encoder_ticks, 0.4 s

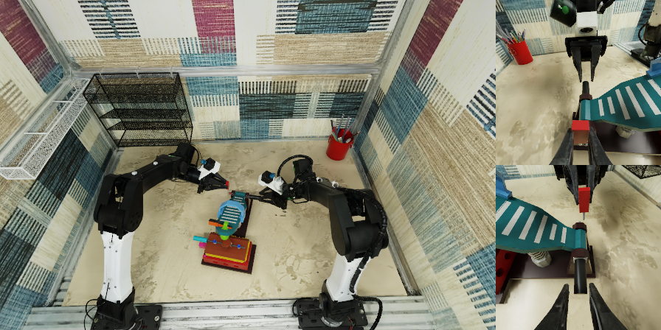R joints 8 102 58 -15 -54 -54, 364 -119 104, 18 84 -51, 98 -21 0, 24. L joints -17 128 96 -38 71 72, 403 18 132, -16 -94 -31, -98 19 -5, 15. Camera -122 -65 881, 63 0 -77, -3 -100 -2
2140,3214,2712,1882,1432,1429,24,1858,3501,3138,1619,2850,2869,15

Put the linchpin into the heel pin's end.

2140,3214,2712,1882,1432,1429,23,1849,3505,3143,1596,2884,2874,0
